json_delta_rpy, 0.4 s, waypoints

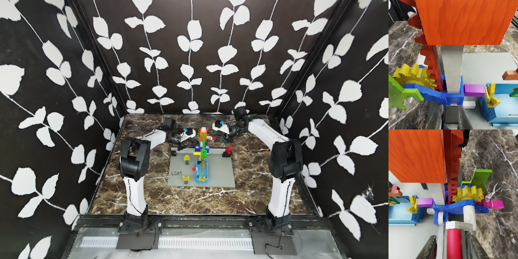R 403 -64 167, 2 78 -62, 100 -1 2, 33. L 384 57 130, 0 -91 -41, -100 0 -1, 14. Camera -124 59 883, 63 0 -77, 1 -100 1

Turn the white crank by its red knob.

{"right": {"position": {"x": 1.4, "y": 1.4, "z": -4.8}, "rotation": {"roll": -0.3, "pitch": 1.3, "yaw": -0.2}, "grip": 0.37}, "left": {"position": {"x": 0.7, "y": 0.3, "z": -0.1}, "rotation": {"roll": -0.2, "pitch": -0.5, "yaw": -0.1}, "grip": 0.13}}
